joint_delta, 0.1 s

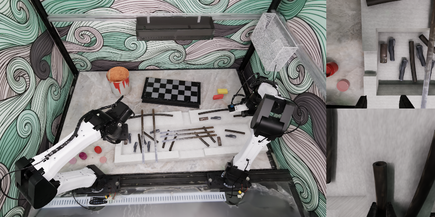R joints -25 111 82 -62 -1 -117, 325 -450 71, 1 2 -100, 100 3 1, 9. L joints -38 65 55 -69 -11 -40, 183 198 156, 28 1 -96, 4 -100 0, 35. Camera -180 21 918, 55 -3 -83, -4 -100 1

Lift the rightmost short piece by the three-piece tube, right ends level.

R498502503497496498514 L500500500500500500501
